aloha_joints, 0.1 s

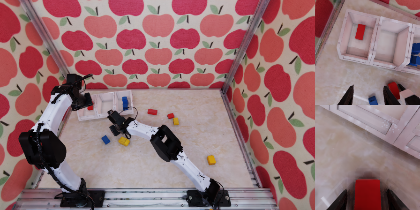R joints 54 146 121 -25 8 10, 397 198 20, 48 42 -77, 66 -75 0, 58. L joints 3 101 98 -58 -6 -17, 436 345 203, 46 13 -88, 35 -93 5, 46. Camera -132 -66 873, 64 1 -77, 0 -100 -1
[0.057, 1.765, 1.714, -1.020, -0.103, -0.304, 0.49, 0.940, 2.553, 2.117, -0.441, 0.141, 0.170, 0.62]

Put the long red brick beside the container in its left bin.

[0.057, 1.765, 1.714, -1.020, -0.103, -0.304, 0.50, 0.943, 2.456, 2.067, -0.492, 0.142, 0.174, 0.62]
